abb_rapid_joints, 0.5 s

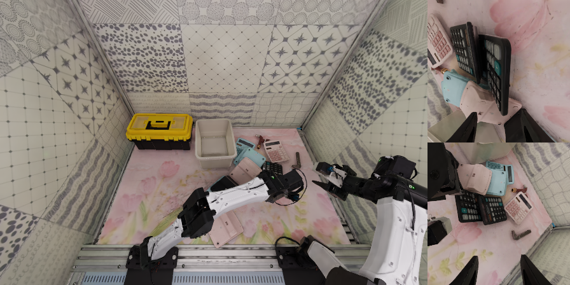R joints -36 60 73 -78 -40 -93, 225 -334 274, 64 33 -69, 74 -50 44, 50. L joints -70 136 130 -63 -24 46, 252 -180 123, 48 -18 -86, -80 31 -51, 51. Camera -44 60 799, 63 0 -77, 0 -100 0
T_ROB_R: MoveAbsJ [-36.0,59.7,72.8,-78.1,-40.1,-92.8], vmax, fine, tool0;
T_ROB_R: g_MoveTo 49.7;
T_ROB_L: MoveAbsJ [-69.9,135.7,130.4,-63.1,-23.8,45.9], vmax, fine, tool0;
T_ROB_L: g_MoveTo 50.9;

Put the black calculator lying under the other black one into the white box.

T_ROB_R: MoveAbsJ [-36.1,59.7,72.8,-78.1,-40.1,-92.8], vmax, fine, tool0;
T_ROB_R: g_MoveTo 49.6;
T_ROB_L: MoveAbsJ [-70.8,131.5,118.8,-49.0,-28.7,46.8], vmax, fine, tool0;
T_ROB_L: g_MoveTo 50.1;
